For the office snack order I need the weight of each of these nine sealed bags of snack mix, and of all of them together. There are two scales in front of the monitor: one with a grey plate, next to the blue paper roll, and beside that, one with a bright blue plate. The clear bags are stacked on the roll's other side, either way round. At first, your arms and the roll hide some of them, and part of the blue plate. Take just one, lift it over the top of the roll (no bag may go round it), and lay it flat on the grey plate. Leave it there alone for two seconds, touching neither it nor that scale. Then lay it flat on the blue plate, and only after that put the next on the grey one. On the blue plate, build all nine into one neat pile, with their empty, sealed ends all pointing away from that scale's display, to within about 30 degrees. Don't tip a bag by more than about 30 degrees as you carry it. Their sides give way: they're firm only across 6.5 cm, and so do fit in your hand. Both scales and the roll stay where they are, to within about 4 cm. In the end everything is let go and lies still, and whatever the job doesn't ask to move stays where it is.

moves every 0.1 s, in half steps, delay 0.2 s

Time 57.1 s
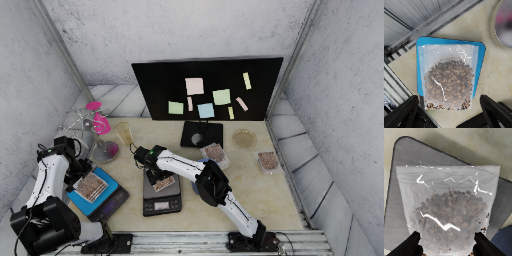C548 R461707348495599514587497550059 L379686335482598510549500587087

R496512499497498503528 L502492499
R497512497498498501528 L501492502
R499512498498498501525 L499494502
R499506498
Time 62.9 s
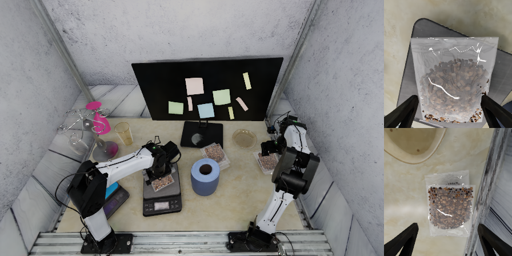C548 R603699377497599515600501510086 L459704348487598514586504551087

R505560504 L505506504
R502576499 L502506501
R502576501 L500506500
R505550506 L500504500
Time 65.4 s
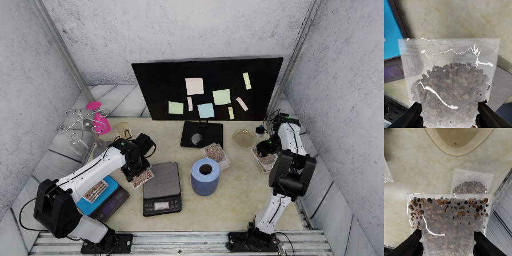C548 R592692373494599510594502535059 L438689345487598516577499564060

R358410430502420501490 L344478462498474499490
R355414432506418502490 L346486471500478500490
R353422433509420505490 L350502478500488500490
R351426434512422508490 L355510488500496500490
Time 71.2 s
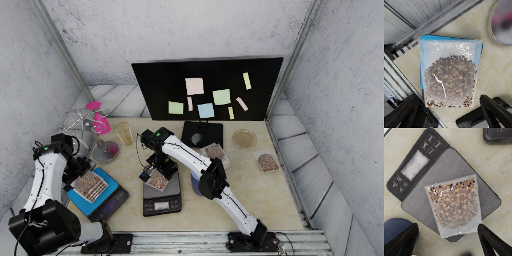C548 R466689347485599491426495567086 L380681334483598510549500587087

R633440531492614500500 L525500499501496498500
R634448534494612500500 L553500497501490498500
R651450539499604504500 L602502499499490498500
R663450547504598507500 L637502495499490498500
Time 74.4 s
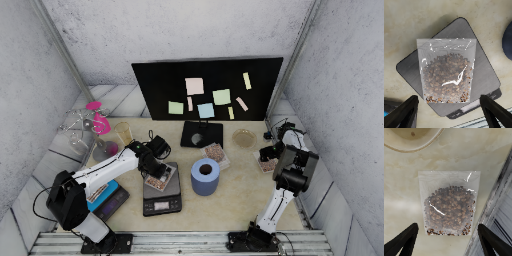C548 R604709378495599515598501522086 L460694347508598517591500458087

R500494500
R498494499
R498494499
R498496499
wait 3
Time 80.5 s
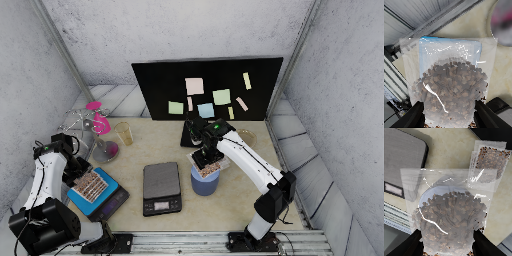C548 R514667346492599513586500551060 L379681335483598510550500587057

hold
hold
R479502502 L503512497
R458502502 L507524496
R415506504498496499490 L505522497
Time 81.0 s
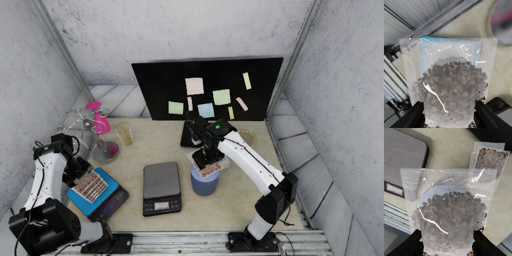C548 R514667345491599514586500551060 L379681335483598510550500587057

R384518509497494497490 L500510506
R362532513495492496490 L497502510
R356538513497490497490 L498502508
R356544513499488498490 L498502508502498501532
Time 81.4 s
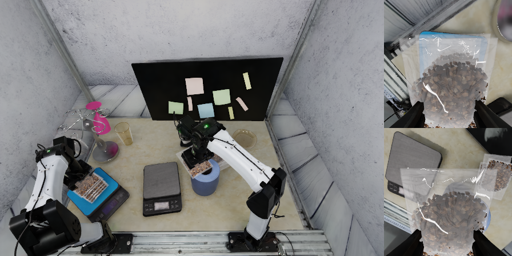C548 R500664345488598515583501556060 L380684333484598508550501587057

R358552514500486500490 L498502508502498501532
R366578514501486498490 L498502506502498501527
R374602517499486496490 L499502504
R399634516498486493490 L503484497498498499500
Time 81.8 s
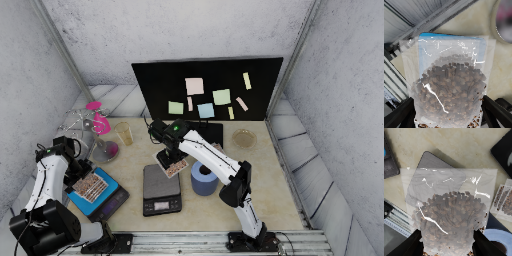C548 R475668347484597516577502563060 L380684334483598509549500587086

R415652520498486493490 L507466492495500496500
R450658514498488493490 L501446496498500499500
R464656516501490498490 L497434503
R483632507499492498490 L498454499
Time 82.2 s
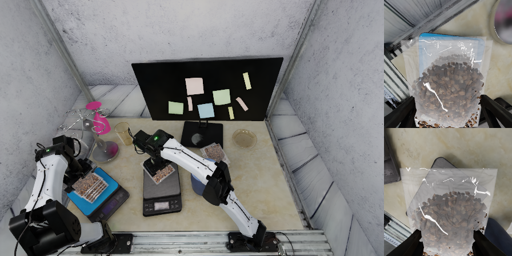C548 R462683348486598513573501568060 L380683334483598509549500587087

R491592503500494500490 L502478494
R483540507503496505490 L503494489494500498500
R485520508503496505490 L502496492
R490512505 L502496494
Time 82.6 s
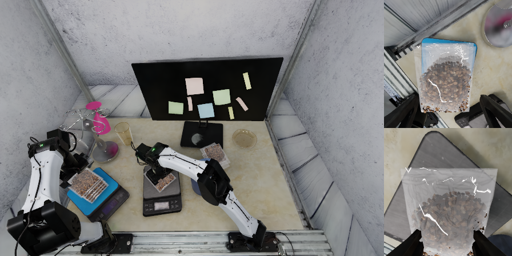C548 R461705347492599510571499570060 L380675335482598511549499587087

R493512502 L501496496
R498512499500496500528 L501496498
R498512499500496500528 L498496499
R501514498498498499525 L498496501
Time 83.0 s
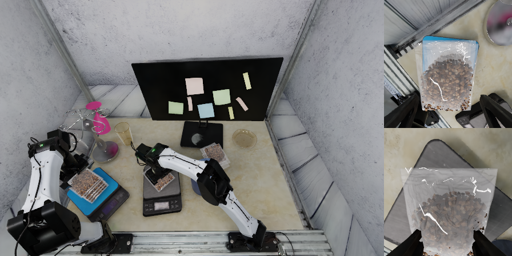C548 R460706348489599511571500570061 L380675334483598510549500587087

R501512496
R503510497
R503508497
R511484493495500494500
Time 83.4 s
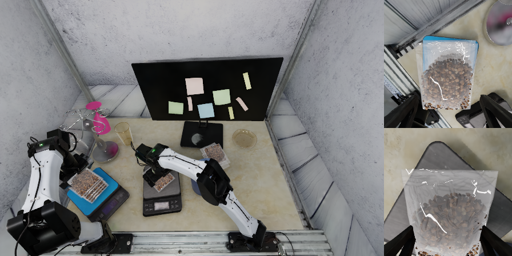C548 R459706349489599512570500571086 L380675334483598510549500587087

R518462489495500490500
R536416505498504493500
R553388518499508496500
R589386537501514498500 L522500496500496500500
R616378551502520501500 L547500491501490498500
R639380565505524504500 L591502488501488498500
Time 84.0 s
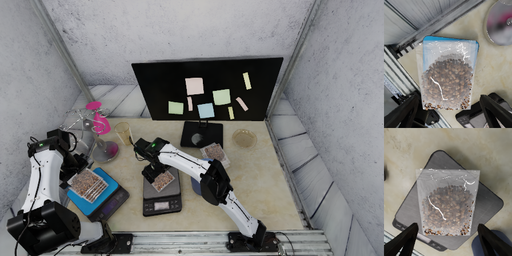C548 R461695349489599512570499571086 L380675334483598509549500587087

R645386566507524506500 L621502480501486498500
R646410564507520504500 L643508482499488498500
R645432566506516502500 L645510489498486499500
R644464570506514502500 L643518503498492499500
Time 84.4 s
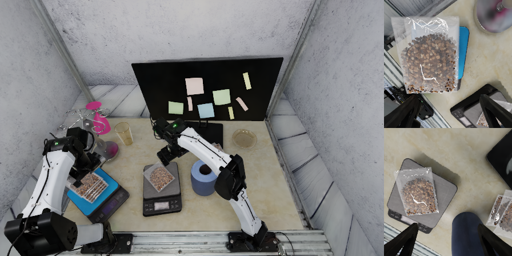C548 R481678361488598517580500560086 L396674336483598511551499586087

R644482576505512504500 L640522515498496501500
R640508577508516507500 L635522530498500501500
R629520586516518511500 L636520541502504501500
R611550575517520511500 L636526547504508499500
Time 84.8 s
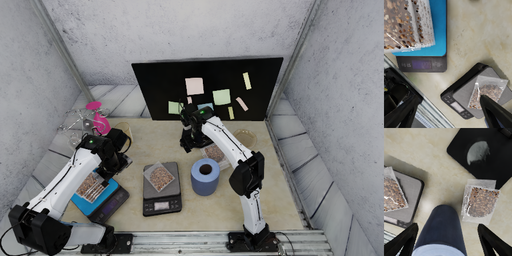C548 R507674374491598519586498550086 L422676337484598511558500582087

R591568571519520512500 L640534550506512500500
R556570544514514508500 L630554547506512500500
R527562527510508507500 L621568542505512497500
R501524519512502508500 L576572525502506499500
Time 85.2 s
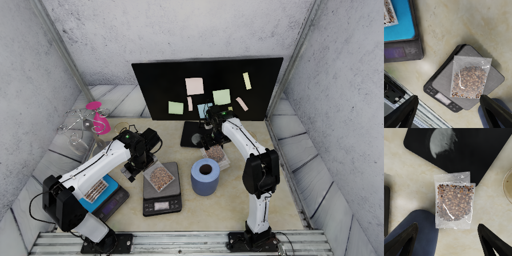C548 R529687382493598520593499538086 L446681344485598512566501575087

R495496517512500508500 L542568513500504500500
R494474519512500508500 L515542505
R496472513510500507500 L501528498
R497474510508500507500 L497518497
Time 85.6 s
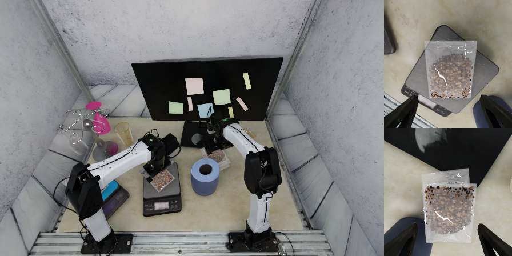C548 R531695383493598520593499536086 L460691348486598514570500571087

R498476508507500504500 L493516494
R498478506507502504500 L492516493496498505500
R499486504 L492512493
R499494504 L493508496
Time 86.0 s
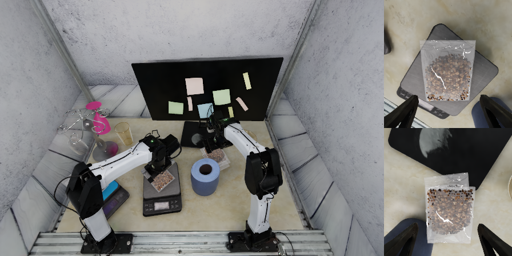C548 R530694384491597523593500537086 L460693348487598515570499571087

L495504496
L497502497
hold
hold
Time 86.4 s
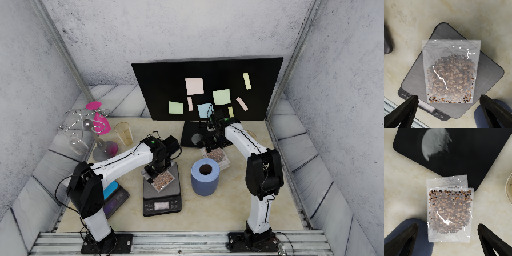C548 R530692384490596525593500537086 L460694348485598513570501572087

R504528501 L500528506500502500500
R506556502 L503558511500506500500
R507580498 L503574511500506500500
R506588500 L509572513501506496500
R500568506 L512540516504504495500
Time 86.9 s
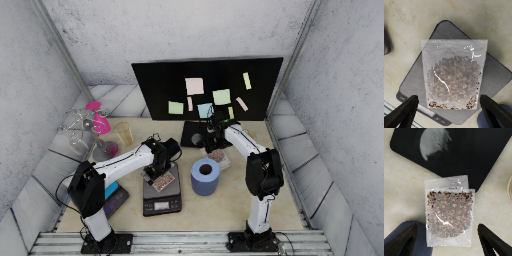C548 R530694385490596526593500537086 L459698347484598513570502572087

R499554510 L513514519506504493500
R498540508 L514500517506504493500
R499534502 L509498513504504495500
R501532498494500498500 L506498508
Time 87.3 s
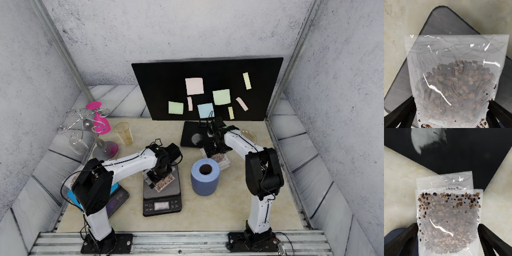C548 R531703384490596527593500536086 L459707347483598512571504571087

R502532494492500498500 L504498507
R502532492490500497500 L503498505
R503532490490500497500 L501498502
R504530493492500498460 L501498502501500498460
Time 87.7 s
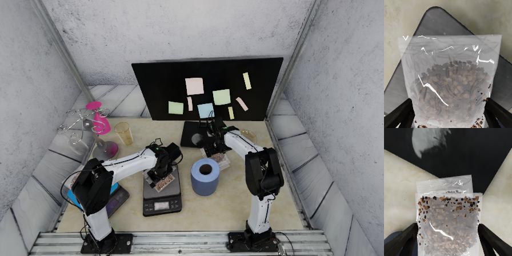C548 R530703385489595529593500536086 L460707348484598513572502570087

R504522493494500498460 L502498501501500498460
R502512494496500499460 L502498501501500498460
R501510496496500499460 L502498499501500498460
R503510497496500499460 L502498499501498498460
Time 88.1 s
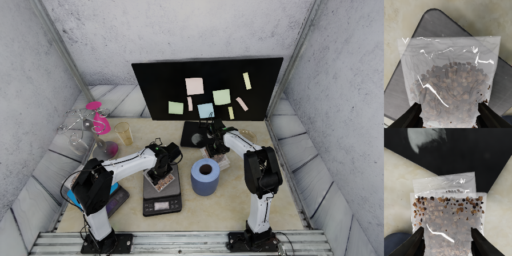C548 R530706385490596527593500536056 L460707349485598514572502569060

R503508497496500499460 L501498498501498498460
R505490485493498496490 L495472490496498501490
R509470476487496494490 L487444481493498504490
R509422471486480492490 L460398473493496504490
R506380466486464492490 L435358472495492503490
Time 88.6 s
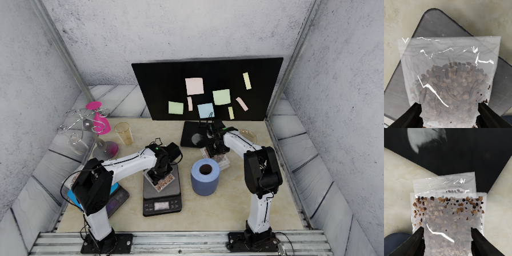C548 R530706384490596526593500536056 L460706348484598513572503569059

R496340465493442496490 L396350458498488501490
R487326454496426499490 L370360446498486501490
R475348424498416501490 L348394428494488505490
R464372397498412501490 L342418421492490506490
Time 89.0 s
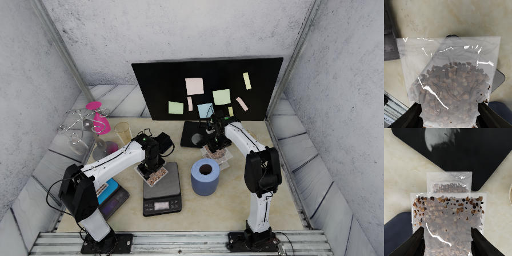C548 R530691383489598519586499550056 L450688347485598513568500574059

R454406369497410503490 L338444420492492506490
R440410357504410507490 L336458426492494506490
R435416349511416514490 L333476444494496505490
R438432344512424516490 L332486462496500505490
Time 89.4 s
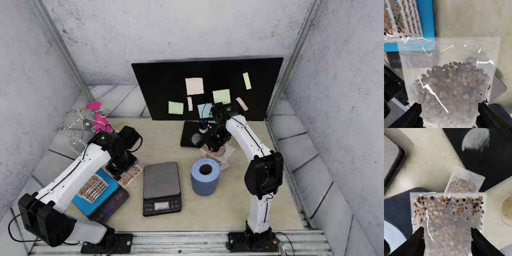C548 R526677372484598510561502579056 L424674339484598513558499582059

R452450369509444513490 L333502486497504503490
R462460397509460513490 L339514506499508504490
R478466441507478511490 L375522519500510500490
R489468467508488509490 L409526525501512498490
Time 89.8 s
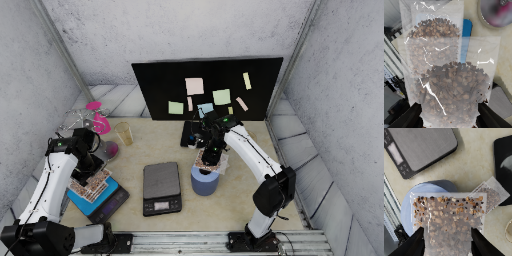C548 R516671351477597504529503595057 L394672332482598508546501589059

R494466486510492509490 L455516526502514499490
R496466486510494509490 L483506522504512499490
R495466488510494509490 L497498516506510502490
R495466488508494509490 L498496512504506501490
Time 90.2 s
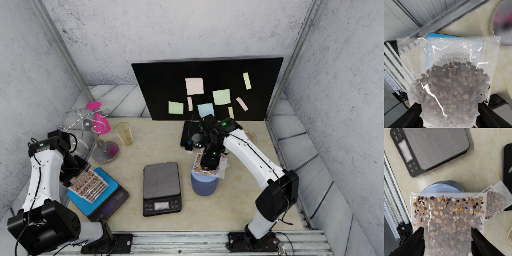C548 R515671347476597502525504597057 L380676333483598506546502589059

R495470488508494509490 L499498510
R495478490505496506490 L499498510
R495486494 L500498508
R498494499 L500498506
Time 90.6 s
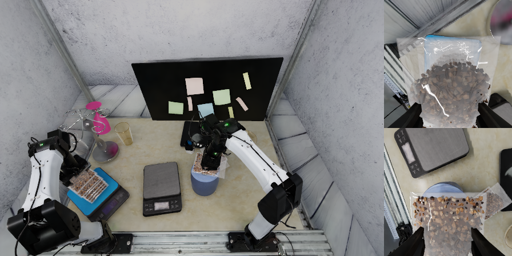C548 R515668345473596505523502597057 L380676334483598508549502587059

L499498504
hold
hold
hold
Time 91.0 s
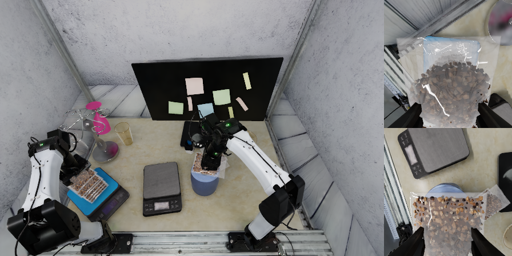C548 R514667345472596505522501598057 L379676334483598509549501587059

R501504502
R499504502
R499504502
R499504502
R499504502
R499504502
R499504502
R499504502
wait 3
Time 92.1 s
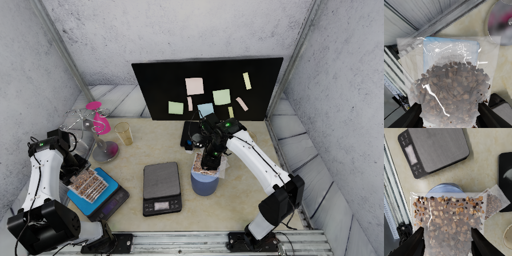C548 R514667345472596505522501598057 L379675334483598509549501587059

hold
R477502499501490498490 L504518499
R452502498499482496490 L507534498
R404502499502456492490 L507534496
R371502499503436489490 L506524493
R356506501511420493490 L502506499
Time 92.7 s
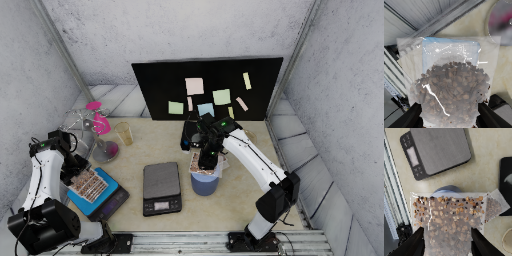C548 R509667345473596503516502599057 L379678334483598508549501587059

R360510502515412498490 L504504495
R375516500520410504490 L504504493502498501529
R381514500522410509490 L504504493500498500529
R387534495521408513490 L504504495500498500525
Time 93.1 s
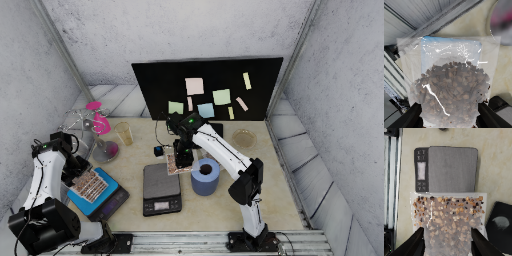C548 R483668347473596498477495597057 L379679335483598509550501587060

R390554492519404512490 L503504497
R416596489510404503490 L505484491497498497500
R434628491503404497490 L506460487495500496500
R475652486492418485490 L501436496498500499500
